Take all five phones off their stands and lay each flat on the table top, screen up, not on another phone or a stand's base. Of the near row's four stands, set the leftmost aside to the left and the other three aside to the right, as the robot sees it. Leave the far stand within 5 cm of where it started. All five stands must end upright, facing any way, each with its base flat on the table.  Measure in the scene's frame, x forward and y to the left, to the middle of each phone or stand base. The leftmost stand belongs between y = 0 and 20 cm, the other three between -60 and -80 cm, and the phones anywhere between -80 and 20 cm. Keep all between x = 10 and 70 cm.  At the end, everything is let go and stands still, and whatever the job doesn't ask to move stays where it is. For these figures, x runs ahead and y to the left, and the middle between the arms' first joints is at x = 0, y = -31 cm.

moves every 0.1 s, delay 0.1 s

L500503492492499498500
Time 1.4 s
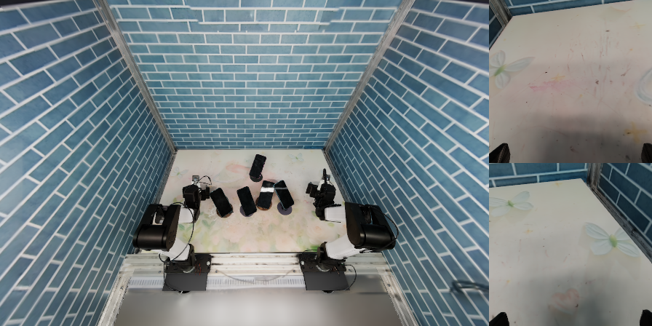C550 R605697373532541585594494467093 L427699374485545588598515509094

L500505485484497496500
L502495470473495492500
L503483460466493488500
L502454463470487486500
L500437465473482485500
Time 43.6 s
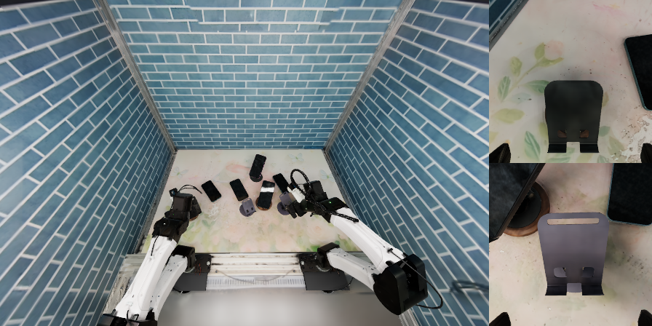C550 R557691338473586544585500553091 L423680332473574561590496544093

R492487515509500506500
R493488513508500505500
R494489511507500504500
R494490510506500504500
R495491509506500504500
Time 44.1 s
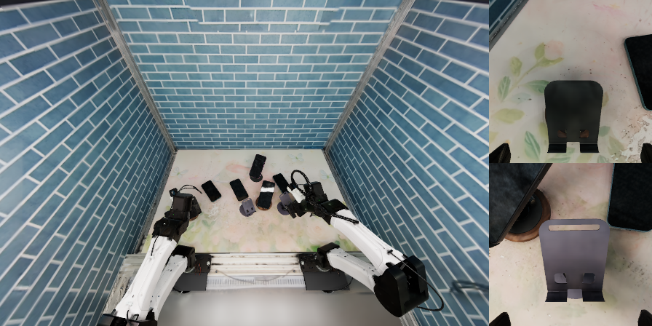C550 R556689340471583548585499553091 L423680332473574561590496544093

R496493507504500503500
R498496504
R500498502
R500500501
hold
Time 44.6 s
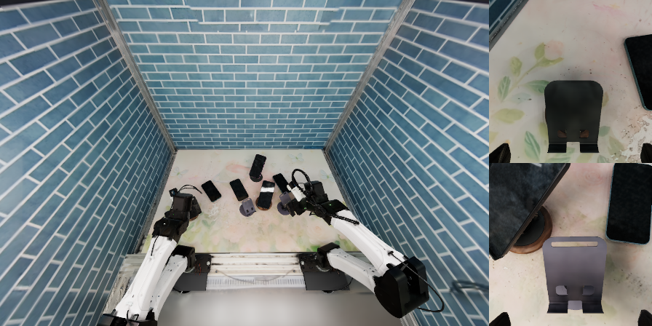C550 R555687342468580551585500553091 L423680332473574561590496544093

hold
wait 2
R499505512502502498500
R496509525504505497500
R492520529504504496500
R489527529503503497500
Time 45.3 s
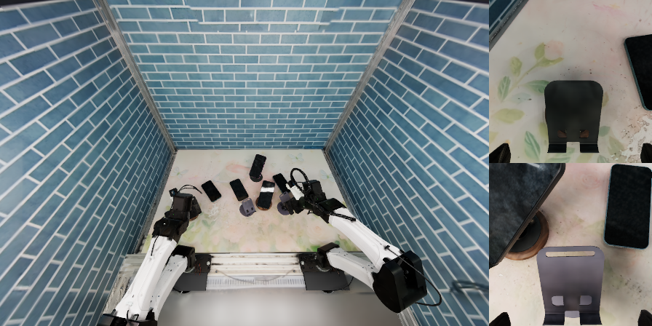C550 R554691346471581551586498552091 L423680332473574562590496544093

R491525520502501498500
R495520513501501498500
R495509507501500499500
R495503503501499500500
R497501501
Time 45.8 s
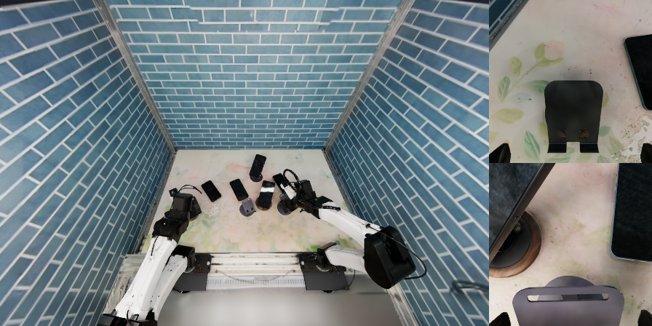C550 R551698350471581550585498552091 L423680332473574562590496544093

R498501500
R499502500
R499502500
R499502499
R499502499
R499502499
R500502500
R501502500
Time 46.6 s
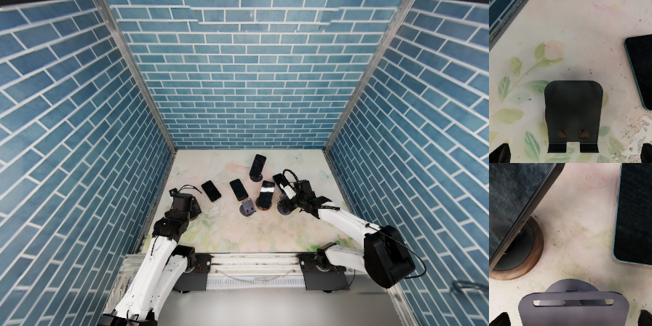C550 R550698350471581551585498552091 L423680332473574562590496544093

hold
hold
hold
R501501500500500500460
R501501500500500500460
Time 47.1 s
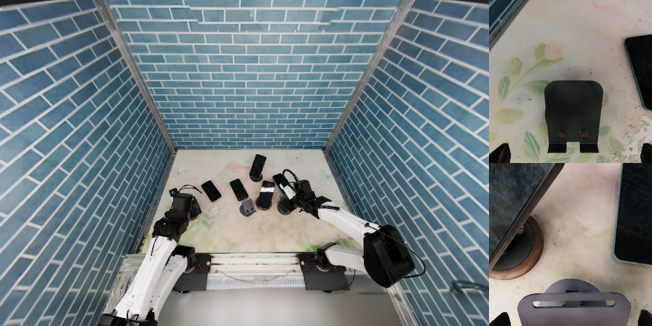C550 R550699350471581550585498552074 L423680332473574562590496544093

R501500500500500500471
R500500500500500500487
R500500500500500500488
R500500500500500500488
R501490501501501500490
R502480501501503500490
R514467501501507499490
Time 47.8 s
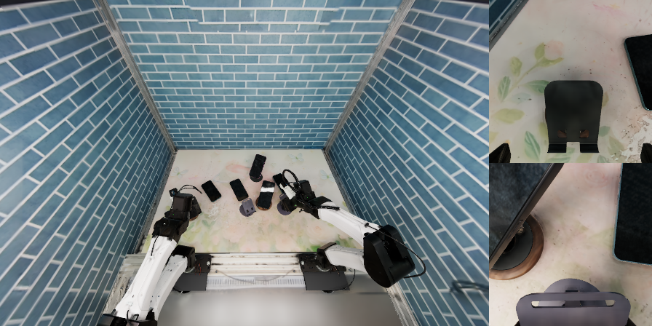C550 R551699350471582550585498552058 L423680332473574562590496544093

R525455501501512499490
R541454505503512501490
R555462507504512501490
R568477506503514501490
R570484506502513500490
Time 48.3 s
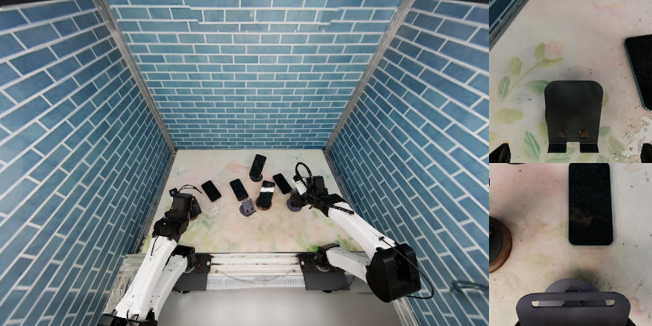C550 R570689351483582555594497534058 L423680332473574562590496544093

R571487509503514501490
R572488512503514501490
R576485518506516500490
R580481523508518499490
R572485523510518498490
